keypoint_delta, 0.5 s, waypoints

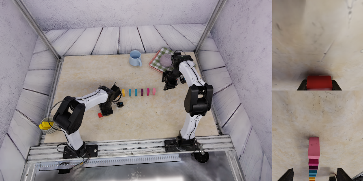R 188 834 493, -35 94 -4, 11 0 -99, 59. L -207 939 337, -24 97 -9, 36 0 -93, 28. Camera 955, 0 88 48, 100 0 0

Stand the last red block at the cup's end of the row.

R500500500499500504500500496 L472438500548509532559508513
